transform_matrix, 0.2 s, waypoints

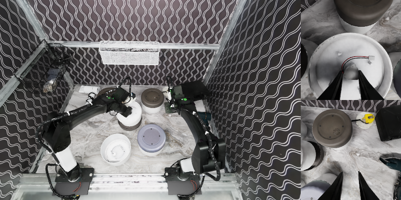R 343 -245 183, 51 8 -86, 15 -99 -1, 34. L 347 23 137, 36 -29 -89, -62 -78 1, 35. Camera -153 -94 885, 62 -3 -78, -1 -100 3
right matrix: 0.846 0.146 0.512 0.343 0.122 -0.989 0.081 -0.245 0.518 -0.006 -0.855 0.183; gripper: 0.034
left matrix: 0.697 -0.620 0.360 0.347 -0.546 -0.784 -0.295 0.023 0.465 0.009 -0.885 0.137; gripper: 0.035

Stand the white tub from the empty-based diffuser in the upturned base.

right matrix: 0.848 0.147 0.509 0.343 0.125 -0.989 0.076 -0.245 0.515 -0.001 -0.857 0.184
left matrix: 0.755 -0.577 0.312 0.349 -0.529 -0.817 -0.231 0.027 0.388 0.009 -0.921 0.100; gripper: 0.022
